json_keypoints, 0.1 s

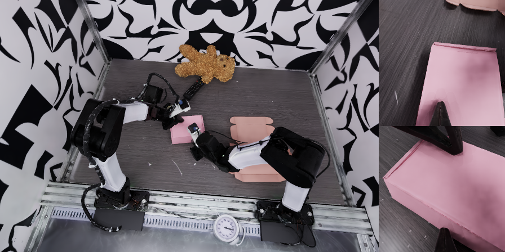R 261 51 20, 58 50 -64, 66 -75 1, 0. L 347 112 52, 22 -68 -69, -95 -31 0, 0. Camera -120 46 840, 49 3 -87, 8 -100 1
{"right": {"points": [190.8, -9.5, 96.8, 254.2, 58.1, 20.0, 267.4, 43.1, 20.3]}, "left": {"points": [320.1, 194.3, 135.6, 337.4, 109.0, 52.3, 356.4, 115.3, 52.3]}}

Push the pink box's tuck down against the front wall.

{"right": {"points": [197.1, -4.6, 94.9, 260.3, 64.7, 19.4, 273.6, 49.8, 19.5]}, "left": {"points": [318.5, 194.3, 130.5, 333.7, 111.2, 44.7, 352.7, 117.4, 44.3]}}
